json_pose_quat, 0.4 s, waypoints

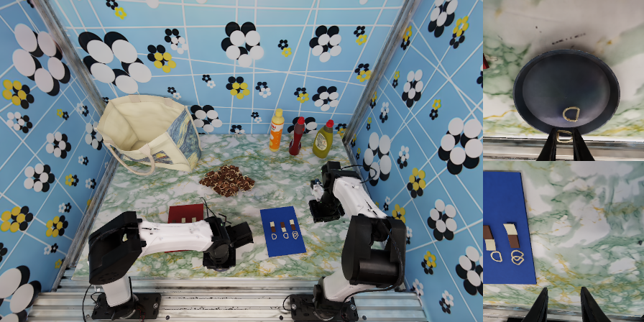R 261 -331 93, -1 0 -100, 13 -99 -1, 31. L 125 19 34, -1 3 -100, 2 -100 -3, 16. Camera -120 -60 886, 63 1 -77, 1 -100 -1
{"right": {"position": [0.261, -0.331, 0.093], "rotation": [0.003, -0.998, -0.064, 0.005], "gripper": 0.031}, "left": {"position": [0.125, 0.019, 0.034], "rotation": [0.013, -1.000, -0.011, 0.007], "gripper": 0.016}}

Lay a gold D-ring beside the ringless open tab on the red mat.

{"right": {"rotation": [0.002, -0.998, -0.064, 0.006], "gripper": 0.032}, "left": {"position": [0.126, 0.016, 0.048], "rotation": [0.001, -1.000, -0.012, 0.002], "gripper": 0.011}}
